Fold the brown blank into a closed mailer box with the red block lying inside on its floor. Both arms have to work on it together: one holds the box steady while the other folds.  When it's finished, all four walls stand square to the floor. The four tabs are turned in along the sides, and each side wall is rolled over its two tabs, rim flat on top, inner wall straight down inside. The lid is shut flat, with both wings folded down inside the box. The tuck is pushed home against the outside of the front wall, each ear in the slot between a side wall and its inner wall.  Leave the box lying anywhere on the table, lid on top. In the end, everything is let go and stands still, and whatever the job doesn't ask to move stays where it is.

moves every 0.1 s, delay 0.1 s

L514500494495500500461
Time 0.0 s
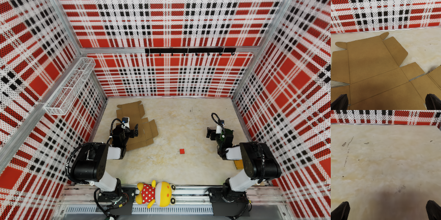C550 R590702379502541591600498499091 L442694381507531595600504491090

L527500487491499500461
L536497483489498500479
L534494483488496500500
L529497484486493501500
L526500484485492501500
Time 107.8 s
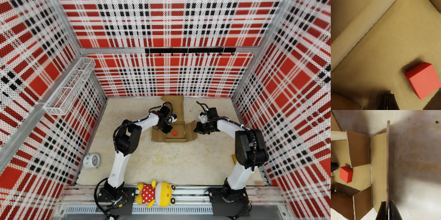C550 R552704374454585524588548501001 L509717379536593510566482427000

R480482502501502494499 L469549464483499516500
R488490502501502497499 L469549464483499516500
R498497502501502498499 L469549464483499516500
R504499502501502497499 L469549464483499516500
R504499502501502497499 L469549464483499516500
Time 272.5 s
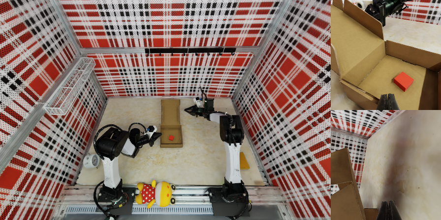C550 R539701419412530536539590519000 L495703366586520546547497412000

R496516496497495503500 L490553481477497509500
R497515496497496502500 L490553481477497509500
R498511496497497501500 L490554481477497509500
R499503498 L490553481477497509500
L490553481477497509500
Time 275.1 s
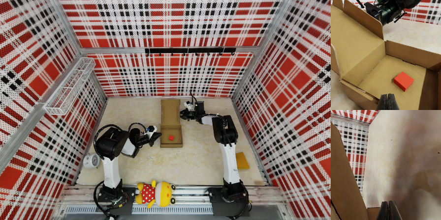C550 R522703410408529527534593516000 L495703366586520546547497412000

R501454486507496509500 L490553481477497509500
R500451483507495510500 L490553481477497509500
R500450477507494510500 L490553481477497509500
R500449473507494510500 L490553481477497509500
R500452470507495510500 L490553481477497509500
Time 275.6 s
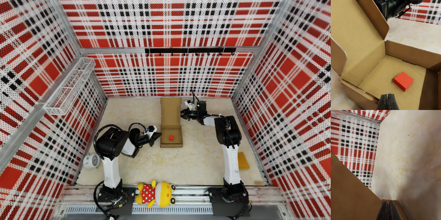C550 R523695404405521523526595519000 L495703366586520546547497412000

R500455470507497510500 L490554481477497509500
R501461469507498507500 L490554481477497509500
R501464469506499505500 L490553481477497509500
R501468468506500504500 L490553481477497509500
R500473468506500503500 L490553481477497509500
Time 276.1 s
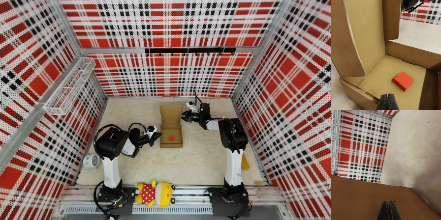C550 R524687393403515522519596521000 L495703366586520546547497412000

R498479476505500503500 L490553481477496509500
R498484479504500502500 L490553481477497509500
R499486482504500502500 L490553481477497509500
R499487482503501501500 L490554481477497509500
R499487484504501501500 L490554481477497509500
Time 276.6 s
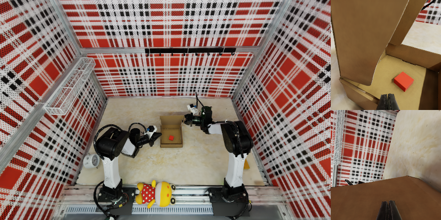C550 R524685385403513521518596522000 L495703366586520546547497412000

R499487486504501501500 L490553481477497509500
R500488487504501501500 L490553481477496509500
R500489489503502501500 L490554481477497509500
R500490489503502501500 L490554481477497509500
R500490489504502501500 L490553481477497509500
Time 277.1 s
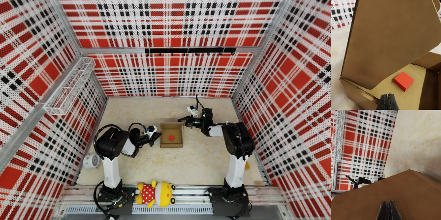C550 R523685381403513520518596523000 L495703366586520546547497412000

R500491489504502501500 L490553481477496509500
R500490492503502501500 L490553481477496509500
R500489495503502501500 L490553481477497509500
R500488497503502501500 L490553481477497509500
R500488497503502501500 L490553481477497509500
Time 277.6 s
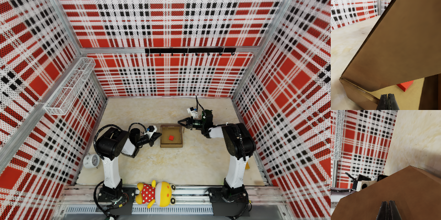C550 R523686379403513520518596523000 L495703366586520546547497412000

R500488497503502501500 L490553481477497509500
R500488497503502501500 L490553481477496509500
R500489498503502501500 L490553481477496509500
R501494500502502501500 L490554481477496509500
L490554481477497509500
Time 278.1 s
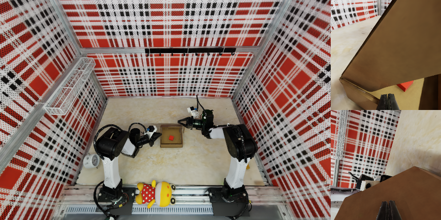C550 R523682379403511521517595526000 L495703366586520546547497412000

R501502501 L490553481477497509500
R501502501 L490553481477497509500
R501502501 L490553481477496509500
R501502500 L490554481477497509500
R500502500 L490553481477497509500
L490553481477496509500
L490554481477496509500
L490554481477497509500
L490553481477497509500
L490553481477497509500
L490553481477496509500
L490554481477496509500
L490554481477497509500
L490554481477497509500
L490553481477497509500
L490553481477496509500
L492544484481497507500
L493535487486498506500
L495525490490498504500
L496518493494499503500
L498509496498499502500
L499500498503500500500
R500502497 L492496495
R501504494501500499500 L484493492
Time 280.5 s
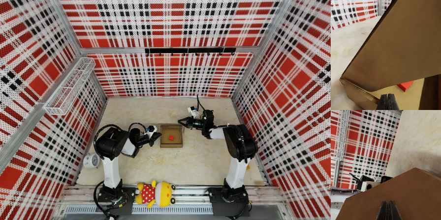C550 R523682379403511522517595526000 L495703367586520546548497412000

R500507488506499494500 L479490488
R500507484512498489500 L474487486
R498505483513498487500 L480485478499498505500
R497501484513499487500 L487488470494494510500
R496503486512499487500 L491491463489491515500
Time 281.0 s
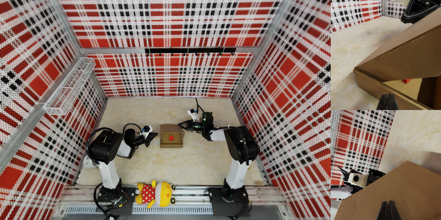C550 R523686374404519522526591533000 L488698362584523550552498414000

R497507487510500486500 L491499464486488518500
R497509487509500486500 L488511464482485520500
R498508487509500486500 L484522463478483521500
R498508488509499486500 L481527462476482522500
R498508489508499486500 L479527462476481522500
